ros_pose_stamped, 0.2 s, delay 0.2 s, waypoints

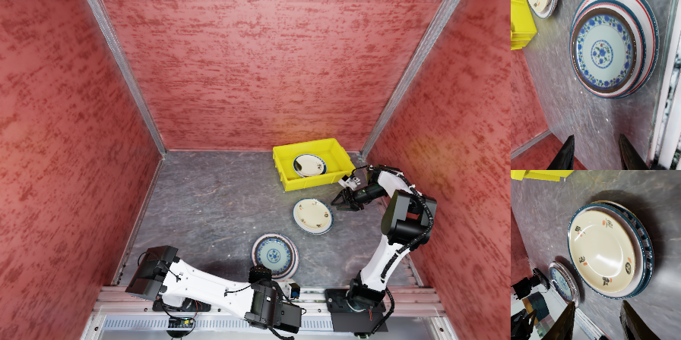R 329 -291 111, 0 69 -72, 0 -72 -69, 41. L 57 35 146, 66 -6 -75, -74 6 -66, 41. Camera -121 59 889, 64 -1 -77, 0 -100 1
right_pose: {position: {x: 0.3293, y: -0.2908, z: 0.1109}, orientation: {x: -0.928, y: 0.002, z: -0.001, w: 0.372}}
right_gripper: {position: 0.0409}
left_pose: {position: {x: 0.0566, y: 0.0347, z: 0.1463}, orientation: {x: -0.631, y: 0.690, z: -0.264, w: 0.238}}
left_gripper: {position: 0.0410}

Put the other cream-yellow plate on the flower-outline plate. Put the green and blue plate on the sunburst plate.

finished: true
